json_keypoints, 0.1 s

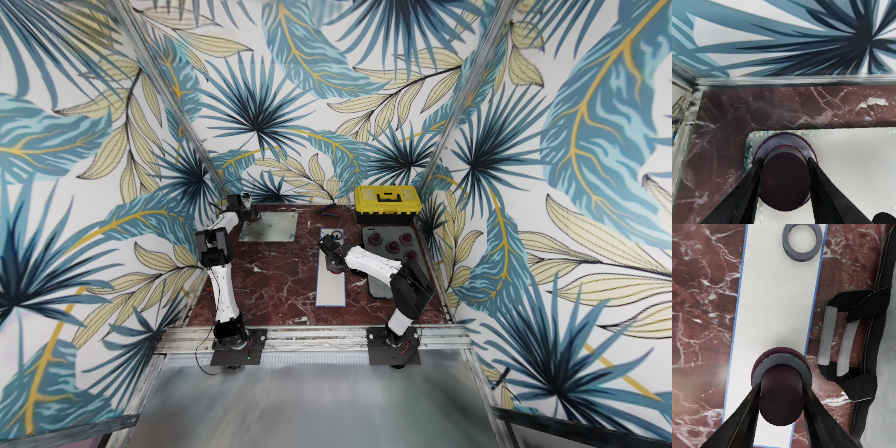R 285 -79 90, 36 3 -93, 13 -99 1, 41. L 627 405 45, 68 -2 -73, -2 -100 1, 44. Camera -110 -56 888, 62 -2 -79, -2 -100 2
{"right": {"points": [241.8, -83.6, 202.4, 280.8, -49.4, 90.0, 288.8, -109.4, 90.9]}, "left": {"points": [545.1, 408.4, 133.1, 625.7, 373.3, 45.3, 627.3, 437.4, 44.6]}}

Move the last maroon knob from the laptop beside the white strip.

{"right": {"points": [252.1, -123.7, 214.4, 297.8, -106.2, 104.4, 300.3, -126.0, 104.1]}, "left": {"points": [538.9, 400.7, 168.4, 621.4, 389.8, 81.4, 621.6, 409.8, 81.3]}}
